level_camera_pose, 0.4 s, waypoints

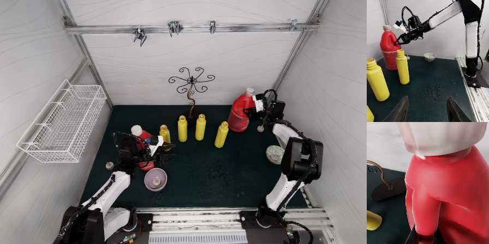R 361 683 662, -47 40 79, 88 21 43, 15. L -48 627 363, 98 4 19, 19 -1 -98, 51. Camera 880, 0 76 64, 100 0 0
R590671416453540579588521543015 L488657341598504519519499402051

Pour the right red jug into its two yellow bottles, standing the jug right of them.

R590671415452540578588521543000 L488657341598504519519499402052
